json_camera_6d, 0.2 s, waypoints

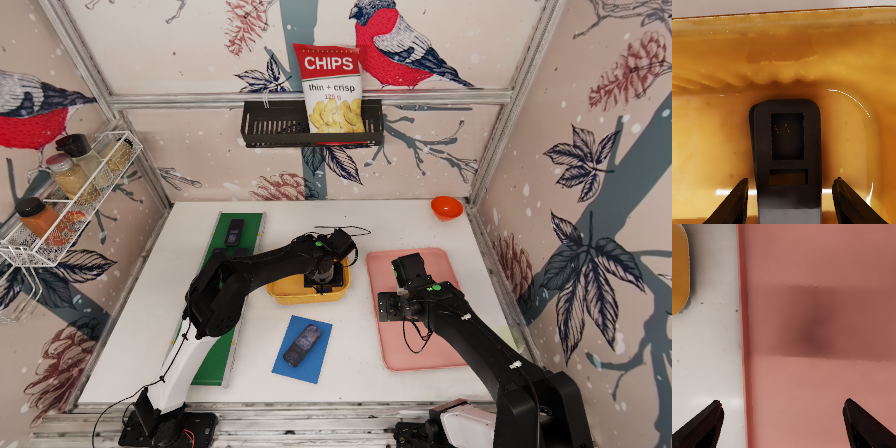R 164 214 813, -3 30 95, 100 -1 4, 82. L -35 170 962, 1 39 92, 100 -4 1, 57. Camera 847, -1 -68 -74
{"right": {"position": [0.164, 0.214, 0.813], "rotation": [-0.024, -0.953, 0.302, 0.999, -0.013, 0.040], "gripper": 0.082}, "left": {"position": [-0.035, 0.170, 0.962], "rotation": [-0.037, -0.920, 0.390, 0.999, -0.037, 0.009], "gripper": 0.057}}

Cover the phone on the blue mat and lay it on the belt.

{"right": {"position": [0.163, 0.213, 0.813], "rotation": [-0.017, -0.954, 0.299, 0.999, -0.007, 0.034], "gripper": 0.082}, "left": {"position": [-0.036, 0.170, 0.962], "rotation": [-0.037, -0.925, 0.379, 0.999, -0.036, 0.010], "gripper": 0.037}}
